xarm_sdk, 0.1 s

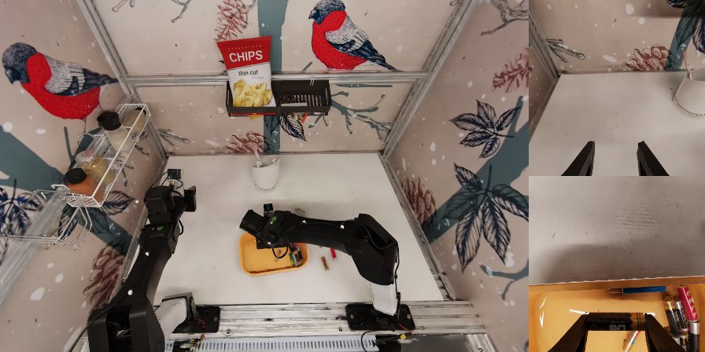R 244 35 61, 35 0 -94, 8 -100 3, 49. L 366 323 213, 92 -6 -39, -6 -100 1, 37. Camera -109 55 858, 63 0 -77, -1 -100 -1
right.set_servo_cartesian([244.1, 35.1, 61.4, 178.4, -20.7, 5.0])
right.set_gripper_position(480)
left.set_servo_cartesian([366.3, 323.2, 213.4, 178.9, -66.8, -2.4])
left.set_gripper_position(363)

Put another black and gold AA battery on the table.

right.set_servo_cartesian([243.7, 33.0, 103.0, 180.0, -22.4, 3.9])
right.set_gripper_position(376)
left.set_servo_cartesian([366.3, 323.1, 213.7, 179.0, -66.9, -2.5])
left.set_gripper_position(364)
